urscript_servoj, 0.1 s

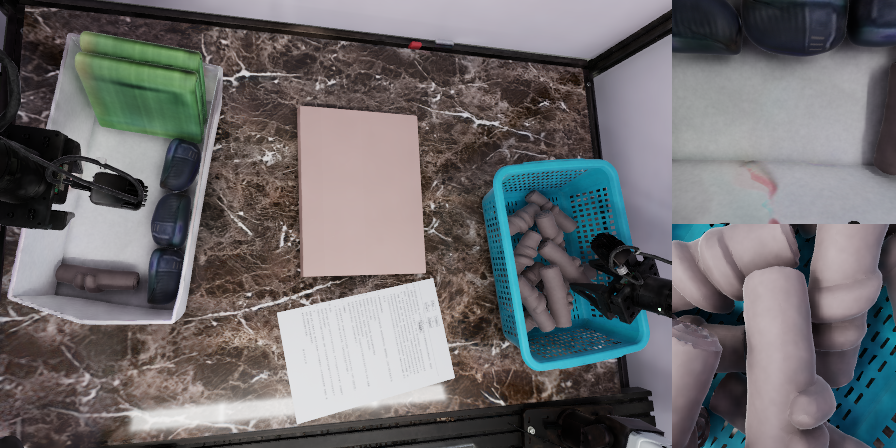R joints -8 81 52 -47 -16 -50, 283 -404 87, 27 23 -93, 65 -76 0, 58. L joints 5 117 117 -86 6 102, 400 416 165, 4 -10 -99, -99 12 -5, 51. Camera 289 202 702, 13 -22 -97, -2 -98 22
servoj([-0.1346, 1.4068, 0.9102, -0.8253, -0.2813, -0.8643]) # right
rq_move(100) # right
servoj([0.0786, 2.0380, 2.0357, -1.5040, 0.1063, 1.7826]) # left
rq_move(120) # left

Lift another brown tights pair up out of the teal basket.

servoj([-0.1339, 1.4169, 0.8623, -0.7733, -0.2836, -0.8707]) # right
servoj([0.0673, 2.0596, 2.1097, -1.5254, 0.1624, 1.7771]) # left
rq_move(121) # left
